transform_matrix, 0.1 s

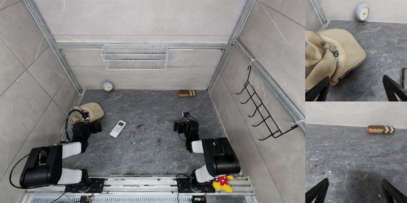R 373 -268 81, 90 13 -42, 13 -99 -1, 96. L 359 339 86, 89 6 -45, 8 -100 2, 96. Camera -127 -60 893, 64 -1 -77, 0 -100 1
right matrix: 0.413 0.132 0.901 0.373 0.043 -0.991 0.125 -0.268 0.910 -0.013 -0.415 0.081; gripper: 0.096
left matrix: 0.452 0.077 0.889 0.359 0.054 -0.997 0.059 0.339 0.890 0.021 -0.455 0.086; gripper: 0.096

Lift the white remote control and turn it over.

left matrix: 0.477 0.067 0.876 0.360 0.049 -0.998 0.050 0.336 0.877 0.019 -0.479 0.087; gripper: 0.077
